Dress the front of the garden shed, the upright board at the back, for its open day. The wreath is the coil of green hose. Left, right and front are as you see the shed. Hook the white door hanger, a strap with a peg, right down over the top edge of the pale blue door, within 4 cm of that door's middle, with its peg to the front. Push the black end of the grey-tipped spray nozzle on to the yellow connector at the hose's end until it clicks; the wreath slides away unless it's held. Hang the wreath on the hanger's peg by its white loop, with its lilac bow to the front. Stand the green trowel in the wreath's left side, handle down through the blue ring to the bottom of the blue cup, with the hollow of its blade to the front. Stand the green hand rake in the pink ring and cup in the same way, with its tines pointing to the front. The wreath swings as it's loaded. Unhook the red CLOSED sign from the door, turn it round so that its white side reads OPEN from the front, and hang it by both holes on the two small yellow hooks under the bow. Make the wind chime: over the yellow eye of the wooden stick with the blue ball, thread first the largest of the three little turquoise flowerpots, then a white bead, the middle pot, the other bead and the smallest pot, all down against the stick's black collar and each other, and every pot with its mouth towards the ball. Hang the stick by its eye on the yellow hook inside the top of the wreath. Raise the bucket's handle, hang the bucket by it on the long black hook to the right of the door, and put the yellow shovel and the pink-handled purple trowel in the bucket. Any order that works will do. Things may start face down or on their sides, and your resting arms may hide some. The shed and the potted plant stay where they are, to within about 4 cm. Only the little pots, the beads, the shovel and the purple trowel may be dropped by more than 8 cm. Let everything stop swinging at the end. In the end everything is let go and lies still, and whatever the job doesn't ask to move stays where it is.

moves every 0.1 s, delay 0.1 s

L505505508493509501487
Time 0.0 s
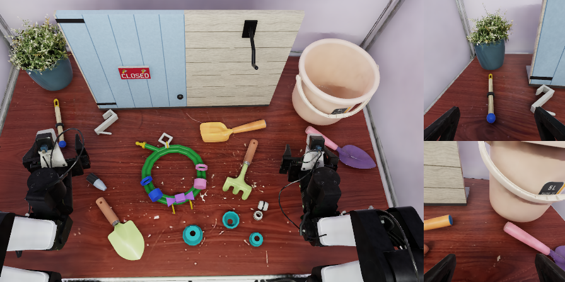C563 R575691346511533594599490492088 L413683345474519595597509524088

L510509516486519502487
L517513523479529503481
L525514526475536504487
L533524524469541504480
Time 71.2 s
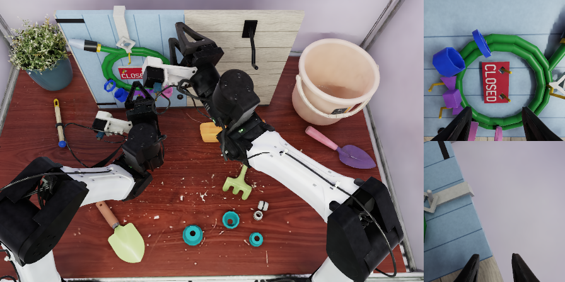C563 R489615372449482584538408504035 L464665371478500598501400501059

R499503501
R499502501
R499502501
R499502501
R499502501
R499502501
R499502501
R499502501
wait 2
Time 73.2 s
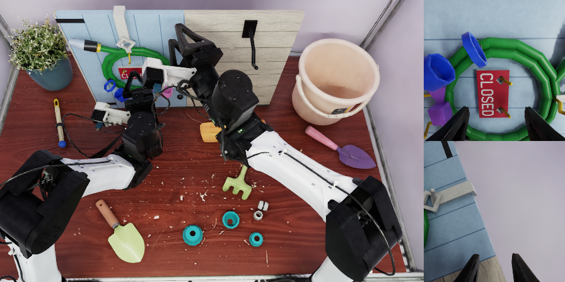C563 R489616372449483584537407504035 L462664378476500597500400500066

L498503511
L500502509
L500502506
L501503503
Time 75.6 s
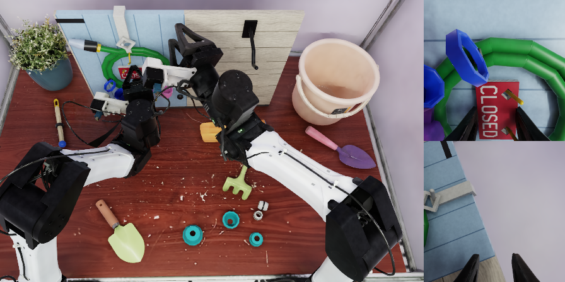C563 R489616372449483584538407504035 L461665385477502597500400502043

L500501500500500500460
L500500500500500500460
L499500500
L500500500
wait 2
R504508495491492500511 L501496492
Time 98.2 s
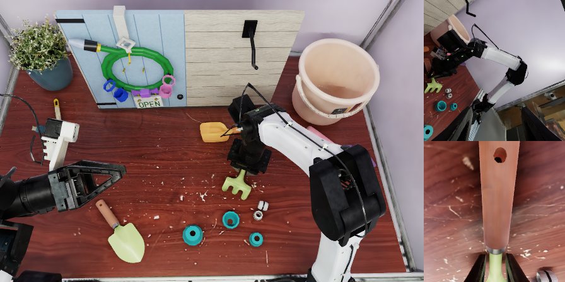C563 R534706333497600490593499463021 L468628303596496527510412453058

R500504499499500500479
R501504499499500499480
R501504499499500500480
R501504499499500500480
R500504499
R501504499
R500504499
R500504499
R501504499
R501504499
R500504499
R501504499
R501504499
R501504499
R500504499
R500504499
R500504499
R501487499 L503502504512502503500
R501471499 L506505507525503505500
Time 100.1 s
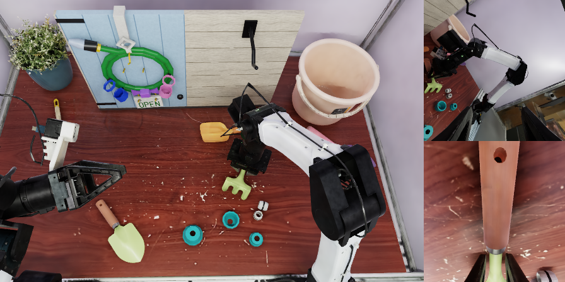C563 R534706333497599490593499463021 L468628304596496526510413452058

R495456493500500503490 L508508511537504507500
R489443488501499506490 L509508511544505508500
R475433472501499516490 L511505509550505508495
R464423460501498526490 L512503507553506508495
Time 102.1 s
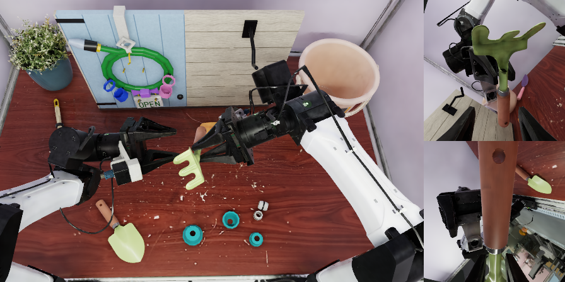C563 R500640317412543479547569445021 L491642324599487500511582443052

R500492499503500502490 L504496503
R500500502 L504497503
R500502503 L503498503
R500503502 L502500502
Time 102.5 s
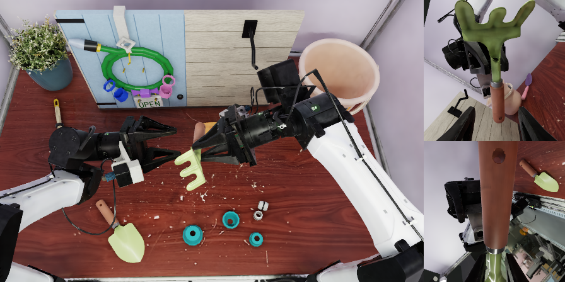C563 R500636316411540480545573448021 L491641325599486500513584448052

R500503502 L501501502
R500503502 L501502501
R500503502
R500503502
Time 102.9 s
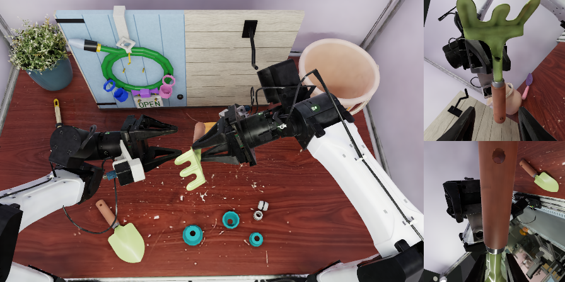C563 R500636316411540480545573448021 L491641325599486501513584447052

R500502502
R500503502
R500502502
R500502502 L510499499
R500502501 L517498498498500499500
L521497497
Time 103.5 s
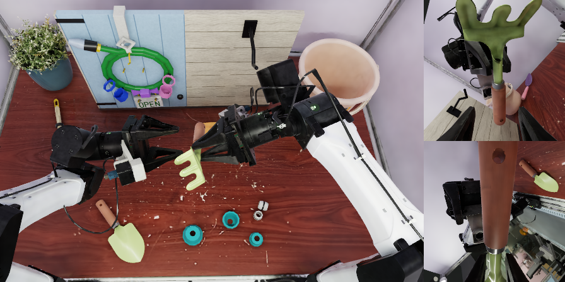C563 R500636316411541479545572448021 L494641324599486500512583446052

L516499500
L512499503
L510499504499498500500
L510499504
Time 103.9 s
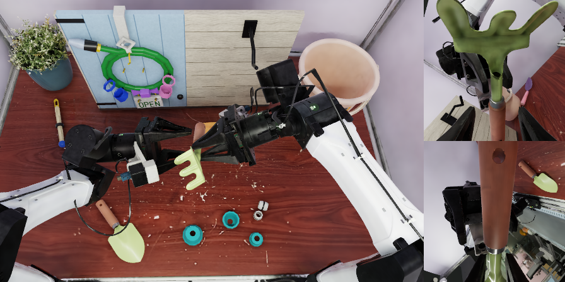C563 R500636316411541480545572448021 L499640323599485500513582444052

L509500503
L507500503
L507500502
L508499501
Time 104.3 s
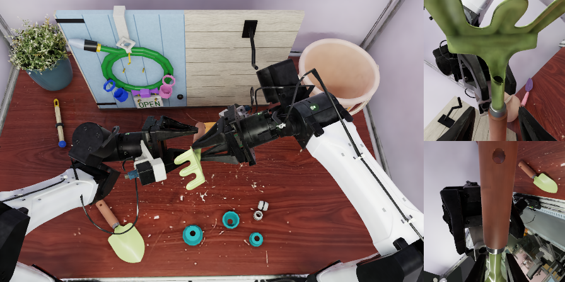C563 R500636316411541480545572448021 L502640324599485501513581443052

L507499501
L504500501
hold
hold
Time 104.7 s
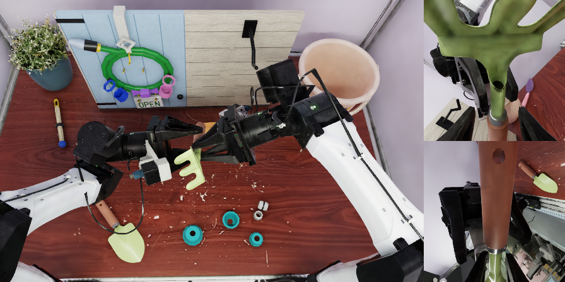C563 R500636316411541480545572448021 L504640324599485501513581443052

hold
L500500501502500500477
L500500500501500500477
L500499500501500500488
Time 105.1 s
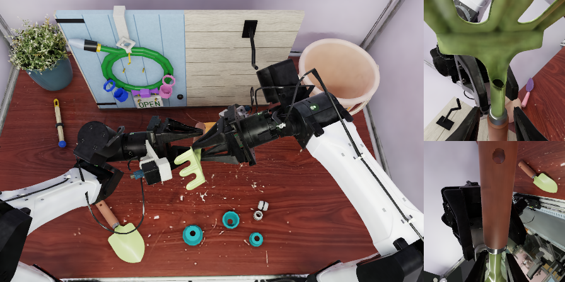C563 R500636316411541480545572448021 L504640324599485501513582444029

hold
hold
hold
L499499500500500500471
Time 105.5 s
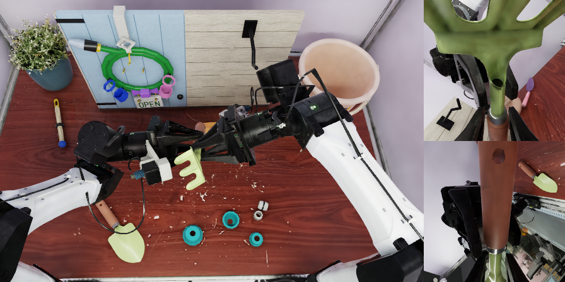C563 R500636316411541480545572448021 L504640324599485501513582444029

L499499500500500500471
L499498500501500500479
L499498500501500500479
L499498500501500500479
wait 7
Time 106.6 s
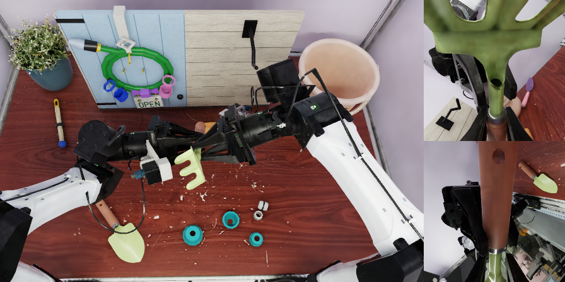C563 R500636316411541480545572448021 L504640324599486501512582444021

hold
L500499499
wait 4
R500500500500500500516 L498499500
R500500500500500500516 L497498501
R500500500500500500514 L497498501
L498498501
R514495503 L498498502
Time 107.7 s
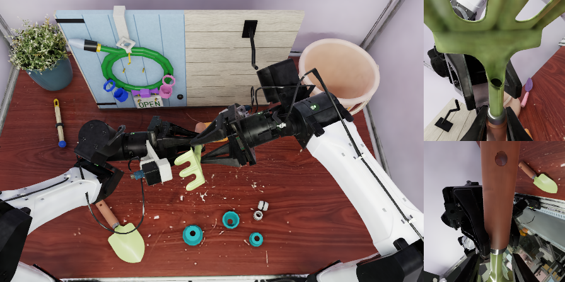C563 R500636316411541480545572448035 L504640324599486500511582444021

R528489507 L498498502
R534489512 L498498502
R534497514500499501500 L498498502
R524520517500499500500 L498498502
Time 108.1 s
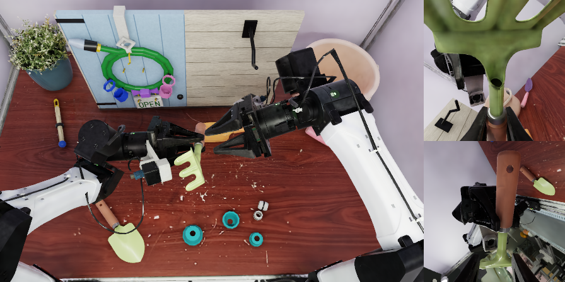C563 R510631321410542484544574449035 L504640324599486500511582444021

R518533523501500500500 L499498501
R513545534505501500500 L498496519492489498490
R513554545507502500500 L496495536483480497490
R513559554510503501500 L493494553476470495490
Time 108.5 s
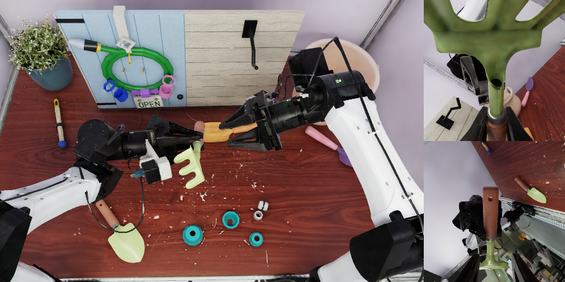C563 R514639328411543486543574449035 L503640326599486504514581443021

R514561557512504500500 L491494562472464494490
R512553551512504500500 L488495567471459492490
R510546545512503500500 L486496569472457491490
R507530531510502500500 L483498568473455490490
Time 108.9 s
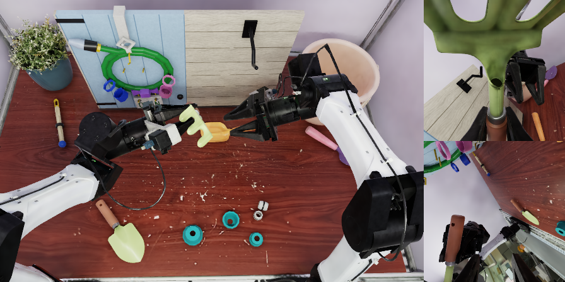C563 R518657344410543494540578452035 L500637346588485545543562435021

R505520519507501499500 L482500565474455490490
R503513509504500499500 L479505564475455489490
R502512506 L477512564475455488490
R503512505 L479524559476458489490
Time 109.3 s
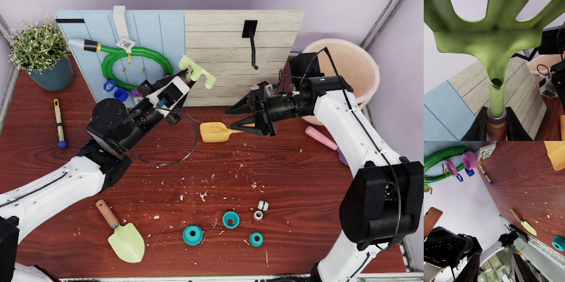C563 R519659348409542497539581456035 L495630364560487579575542449021

R503512504 L481534553476462491490
R503512503 L483537543479468492490
R502509502 L485533536483472493490
R501506501 L490527522488481495490
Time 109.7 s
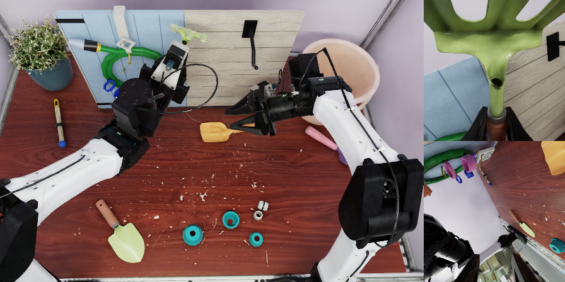C563 R519661349410543497540581457035 L489635379530499596592526472021

R500502500 L497523511492489498490
L501519503495495500490
L505515501497498500490
L508513501
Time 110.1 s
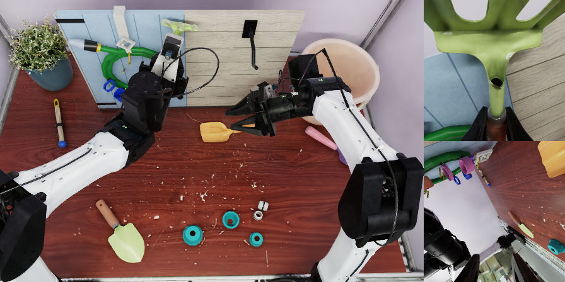C563 R519662349410543497540581457035 L486637381520504598595523479021

L509512500
L508511500
L504506500
hold
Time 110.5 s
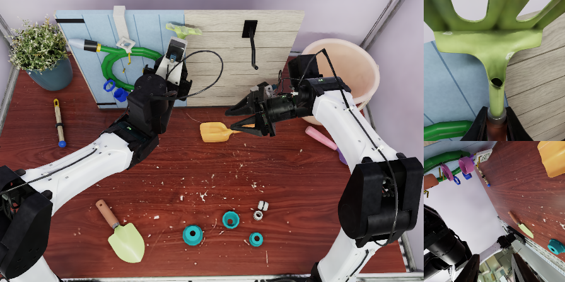C563 R519662349410543497540581457035 L488641381520506598595523479021

hold
hold
hold
hold
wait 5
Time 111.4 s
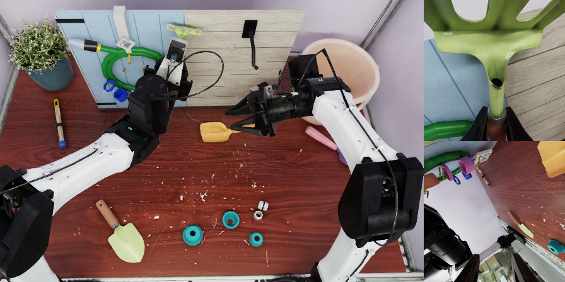C563 R519662349410543497540581457035 L488640381520506598595523479021

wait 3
L498504501500499501490
L496506501501498501490
L495509502
L494513502
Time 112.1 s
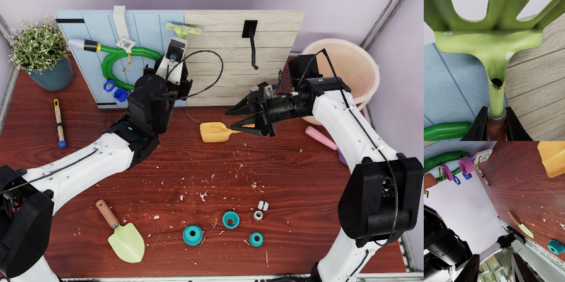C563 R519662349410543497540581457035 L488639381520503598596522480021

L495519501499498502490
L495522501499497503490
L495520501499497503490
L496516501499498503490
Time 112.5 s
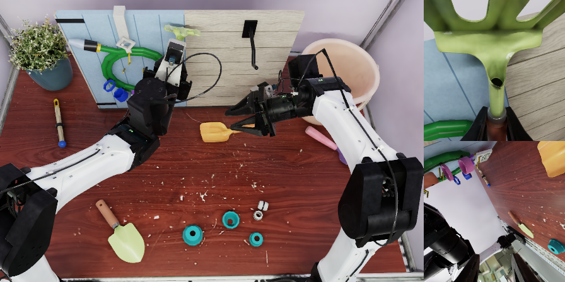C563 R519662349410543497540581457035 L488641381519502598596521481021

L497512500499499503490
L497510500
L497511500498499503490
L497513500498499503490
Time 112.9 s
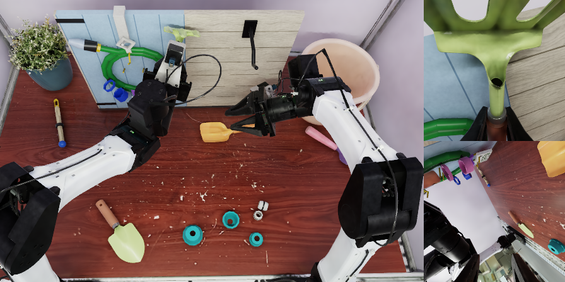C563 R519662349410543497540581456035 L487642381518501598596522482021

L498511500498499503490
L499508501
L499504501
L499502500
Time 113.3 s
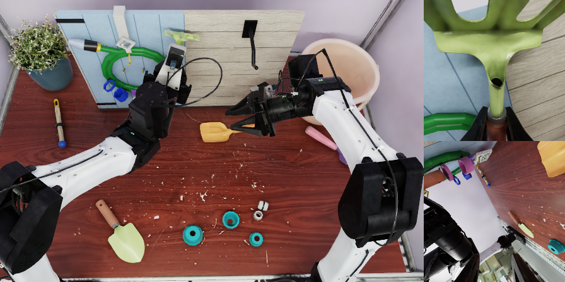C563 R519662349410543497540581456035 L487644381517503598596524482021

hold
hold
hold
hold
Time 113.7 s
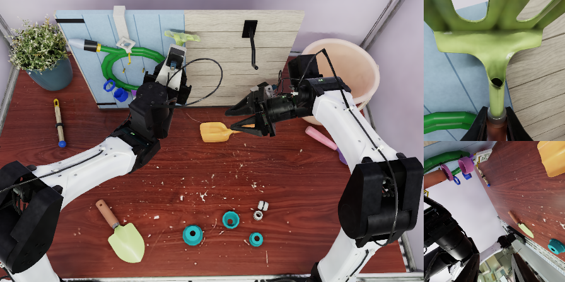C563 R520662349410543497540581456035 L487645381517504598595524482021

L499502500
L498503500
L498505500
L498504501
L499506501500500499490
L499509501
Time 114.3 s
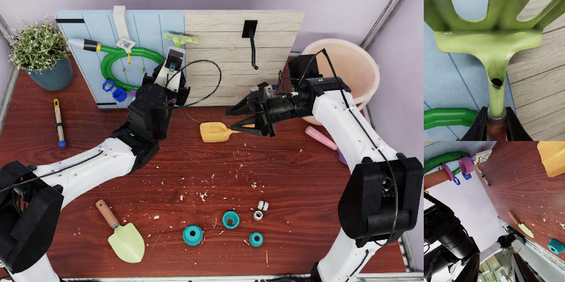C563 R520662349410543497540581456035 L486647381517505599595524483021

L498514500
L498516500
L498516501
L499512501
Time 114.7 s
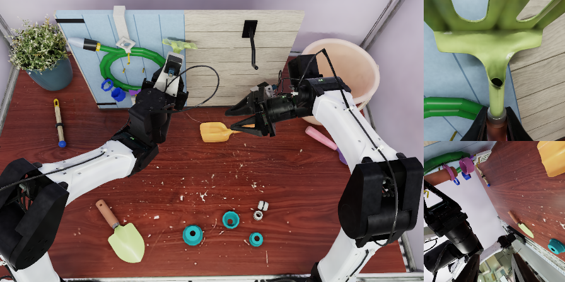C563 R520662349410543497540581456035 L485653381516506599595525483021

L499506501502500497490
L500504500502501497490
L500502500503501497490
L500504500502501498490
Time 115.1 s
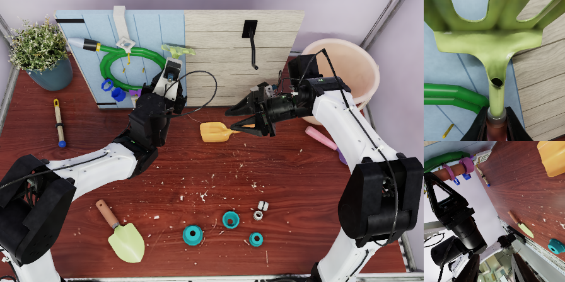C563 R520662349410543497540581456035 L484656381515506599595525484021

L501505501
L501505501
L501505500
L501504500
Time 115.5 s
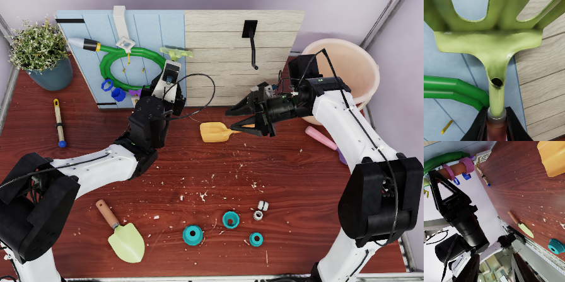C563 R520662349410543497540581456035 L483658381515506599596525484021

L502502500
L503500500
L503498500501502498490
L503498500
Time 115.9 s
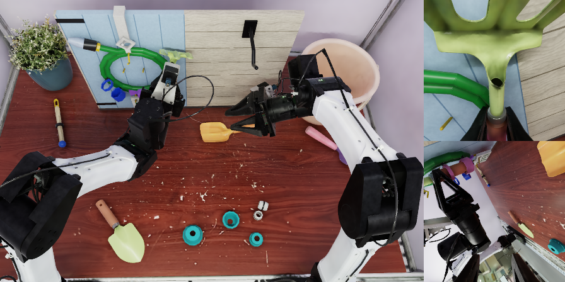C563 R520662349410543497540581456035 L483659381515505599596525484021

L503499500
L502500500
hold
hold
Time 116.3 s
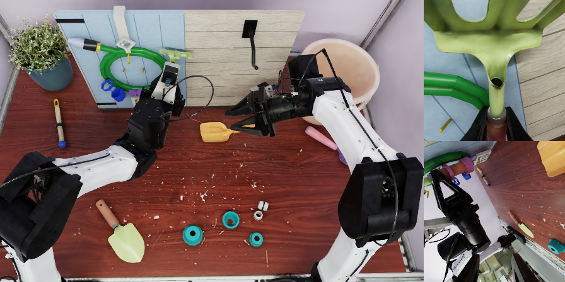C563 R520662349410543497540581456035 L483659381516504599596524484021

hold
hold
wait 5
R488514486505495498510 L501500500500501500530
R477528471509490497510 L501500500500500500530
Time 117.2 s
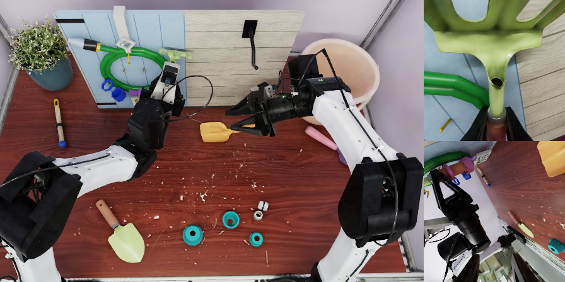C563 R520662348410543497540580456037 L483659381516504599596523484023

R465538458515484493515 L501501500500500500524
R457533455522481491510
R454527459527479488515 L496500482
R455525463529479486510 L494499464
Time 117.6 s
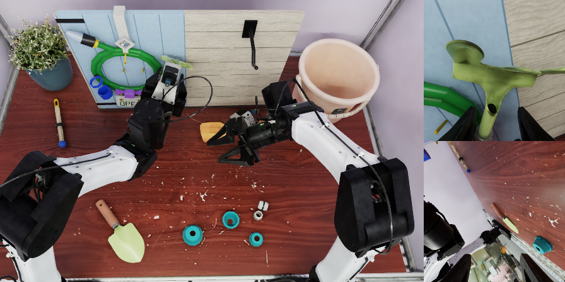C563 R507678329416552482555578469059 L484660381518504598596523482050

R453524465530478482515 L493489460497502503500
R452525465530478479510 L498477462495505506500
R450522466531478476515 L490457475492508509500
R449518468532479474510 L476445484489509512500
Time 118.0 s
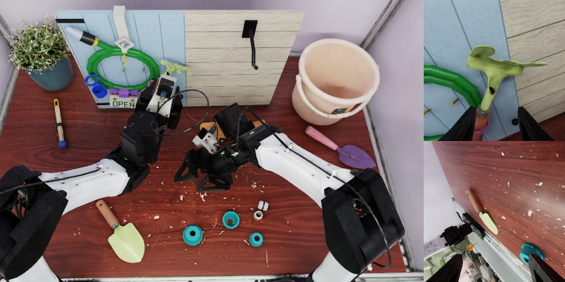C563 R491687311435571474573568504078 L482656370520508598594524478050

R446511473533480473510 L461444486489508514500
R446512475533482471505 L448446488489505514500
R450516473532484468500 L440462486491503512500
R454517471531485467500 L437473485491502509500
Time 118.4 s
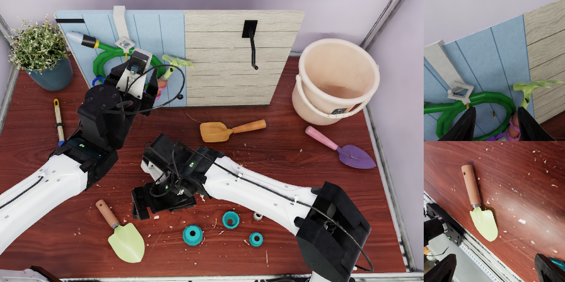C563 R469689297459590485579543543087 L466634369523514596592530474050

R463521474529487467500 L431482490497499503500
R473524478526490468500 L428482496502497497500
R495520493519496475500 L433487499509497493500
R511513505513501482500 L441494501512497490500
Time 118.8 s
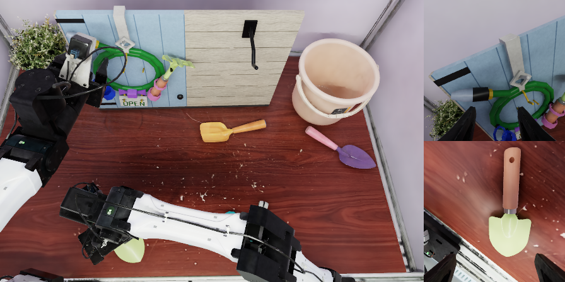C563 R452695284483599502576512564087 L439630369515515598594529481050

R519505511508503489500 L468493499511500492500
R511499515507504494500 L491484497510503494500
R504498513505503497500 L504479497508504497500
R502497511505503499500 L506486497505503499500
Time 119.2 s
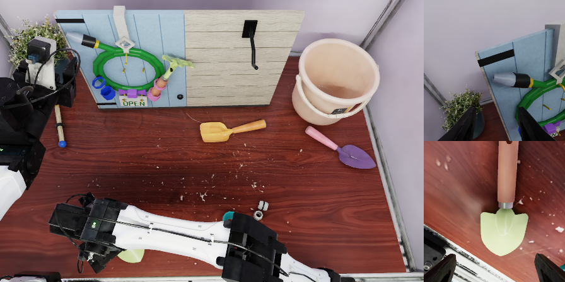C563 R457696285493600506577502564087 L429631370515507599596523484050

R500499509504502500500 L504491497503501500500
R501503505 L502492497
R500503502 L501493497
R499503500 L501494497
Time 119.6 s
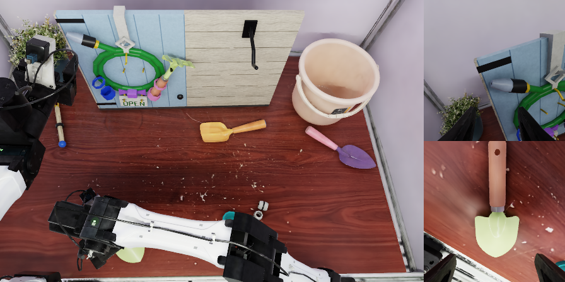C563 R457695287493599510578500563087 L430630370515506599596523484050

R499503500 L501495497
R499503499 L500495497
R499503499 L500495497
R500502499 L499497498
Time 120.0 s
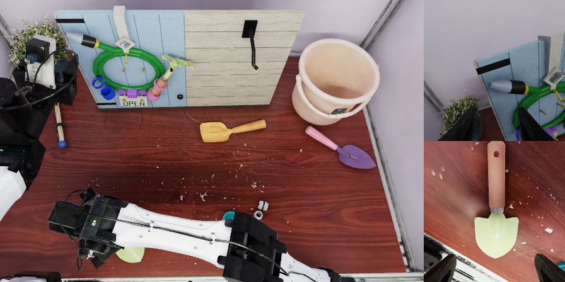C563 R457695287493599510578500562087 L430629369516505599596523483050

hold
L499502500
L499502501
L499502501
L499502501
L499502501
L500502500
L500502500
L500502500
L500502501
R500511502 L500502500
